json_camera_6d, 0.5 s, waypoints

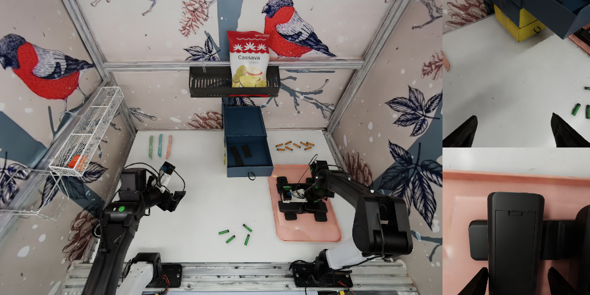R 331 248 881, -27 59 76, -1 -80 61, 66. L -171 148 741, 44 -7 90, 82 43 -37, 80. Camera 880, -1 -64 -77
{"right": {"position": [0.331, 0.248, 0.881], "rotation": [-0.963, -0.152, -0.221, -0.013, -0.795, 0.606], "gripper": 0.066}, "left": {"position": [-0.171, 0.148, 0.741], "rotation": [0.363, -0.898, -0.247, 0.821, 0.434, -0.371], "gripper": 0.080}}

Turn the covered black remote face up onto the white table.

{"right": {"position": [0.331, 0.255, 0.883], "rotation": [-0.962, -0.160, -0.221, -0.010, -0.789, 0.614], "gripper": 0.066}, "left": {"position": [-0.171, 0.149, 0.741], "rotation": [0.364, -0.897, -0.249, 0.820, 0.436, -0.372], "gripper": 0.080}}
